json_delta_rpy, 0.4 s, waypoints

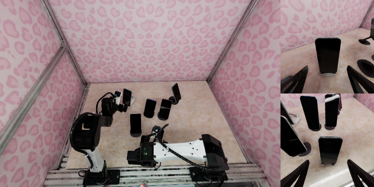R 161 -3 141, 73 -24 -64, -31 -95 1, 90. L 468 201 114, 82 -49 -29, -51 -86 1, 90. Camera -103 89 875, 64 -2 -77, -3 -100 0

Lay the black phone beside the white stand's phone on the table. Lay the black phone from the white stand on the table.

{"right": {"position": {"x": 42.7, "y": -16.8, "z": -32.7}, "rotation": {"roll": 1.8, "pitch": -1.3, "yaw": -0.6}}, "left": {"position": {"x": 41.6, "y": -20.7, "z": -12.6}, "rotation": {"roll": -0.8, "pitch": -0.7, "yaw": 2.4}}}
